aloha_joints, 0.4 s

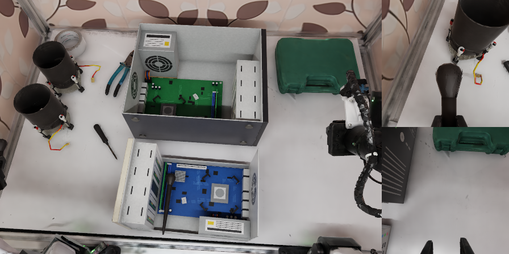R joints -2 60 66 -61 -2 -3, 267 -307 229, 57 3 -82, 4 -100 -1, 24. L joints 59 62 50 -48 36 35, 213 477 176, 71 7 -70, 20 -97 11, 12. Camera -3 1 857, 41 2 -91, 0 -100 -2
[1.031, 1.076, 0.869, -0.846, 0.621, 0.616, 0.13, -0.026, 1.050, 1.144, -1.057, -0.041, -0.056, 0.26]

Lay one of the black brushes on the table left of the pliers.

[1.043, 1.201, 0.462, -0.245, 0.678, 0.679, 0.00, -0.026, 1.050, 1.144, -1.057, -0.041, -0.056, 0.26]
